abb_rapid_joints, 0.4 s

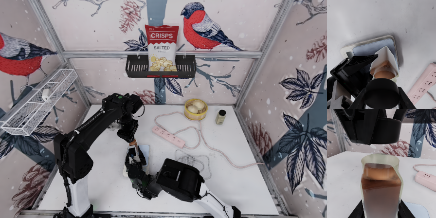R joints 69 137 66 69 55 -1, 315 135 78, 97 26 -3, 26 -97 3, 44. L joints -26 113 112 -90 0 -102, 329 142 171, -2 1 -100, 97 -25 -2, 42. Camera -88 -37 802, 70 2 -71, 2 -100 -1
T_ROB_R: MoveAbsJ [69.2,137.1,66.2,69.0,54.6,-0.7], vmax, fine, tool0;
T_ROB_R: g_MoveTo 43.8;
T_ROB_L: MoveAbsJ [-26.0,112.8,112.2,-89.6,0.4,-102.3], vmax, fine, tool0;
T_ROB_L: g_MoveTo 42.3;

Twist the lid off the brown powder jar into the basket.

T_ROB_R: g_MoveTo 0.0;
T_ROB_L: MoveAbsJ [-24.7,109.9,110.6,-88.0,0.1,-100.9], vmax, fine, tool0;
T_ROB_L: g_MoveTo 0.0;
